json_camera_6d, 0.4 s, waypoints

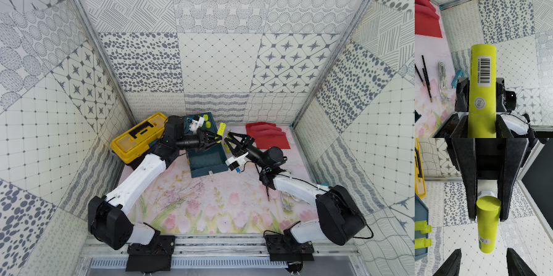R 92 -1 709, -82 -56 8, 22 -46 -86, 46. L 42 6 688, 95 -7 31, 24 -46 -86, 24. Camera 901, 0 -63 -77
{"right": {"position": [0.092, -0.001, 0.709], "rotation": [-0.522, 0.690, -0.502, 0.224, -0.457, -0.861], "gripper": 0.046}, "left": {"position": [0.042, 0.006, 0.688], "rotation": [-0.204, -0.886, 0.417, 0.241, -0.458, -0.856], "gripper": 0.024}}

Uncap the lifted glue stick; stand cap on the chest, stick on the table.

{"right": {"position": [0.061, -0.030, 0.711], "rotation": [-0.543, 0.671, -0.505, 0.225, -0.463, -0.857], "gripper": 0.046}, "left": {"position": [0.042, 0.006, 0.688], "rotation": [-0.203, -0.885, 0.419, 0.242, -0.460, -0.854], "gripper": 0.000}}
